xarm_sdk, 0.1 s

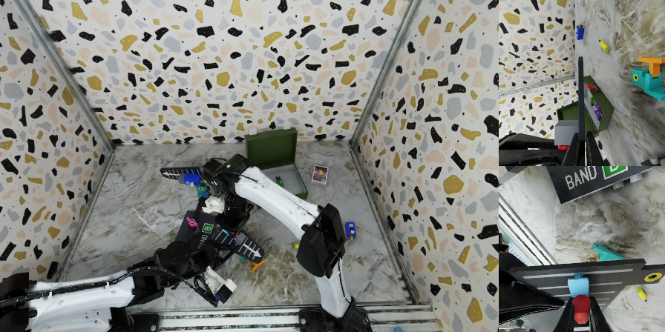R 210 -18 190, -20 7 -98, 82 -54 -21, 14. L 165 -12 170, 45 -83 -33, -7 34 -94, 5. Camera -119 -55 884, 64 -2 -77, -3 -100 0
right.set_servo_cartesian([209.8, -17.9, 190.5, -167.9, 2.9, 57.3])
right.set_gripper_position(131)
left.set_servo_cartesian([164.9, -11.5, 170.1, -109.5, 5.5, -153.5])
left.set_gripper_position(43)

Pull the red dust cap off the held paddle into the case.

right.set_servo_cartesian([222.2, 5.9, 196.2, -167.7, -2.1, 58.2])
right.set_gripper_position(0)
left.set_servo_cartesian([159.0, -13.3, 166.7, -110.2, 5.3, -155.1])
left.set_gripper_position(0)
